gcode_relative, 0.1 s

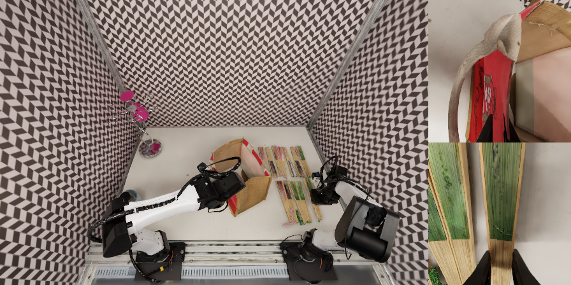R 206 -409 32, 13 -3 -99, 1 -100 3, 23. L 234 50 193, 69 -10 -71, 42 -75 52, 12. Camera -114 70 872, 64 1 -77, 0 -100 -1

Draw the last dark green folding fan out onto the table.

T1 G91 G1 X-0.3 Y0.8 Z-0.1 A0.2 B-0.1 C-0.1 S0.0
T2 G91 G1 X0.0 Y0.0 Z0.0 A0.0 B0.0 C0.0 S0.0
